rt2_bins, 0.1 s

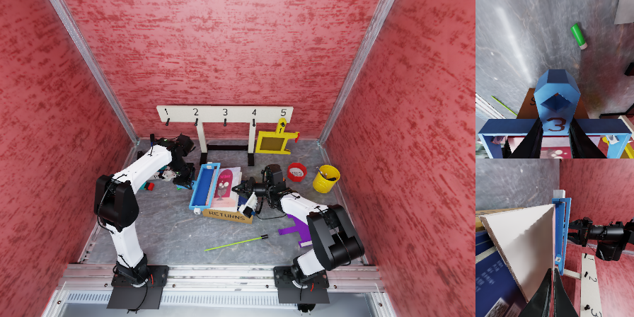R 293 -52 162, 18 93 -31, 4 31 95, 2. L 338 145 132, -2 -18 -98, 99 -12 0, 34. Camera -125 -63 881, 63 0 -77, 1 -100 0

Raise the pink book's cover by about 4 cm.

0 129 132 128 128 127 127 255 128 128 128 128 128 128 255
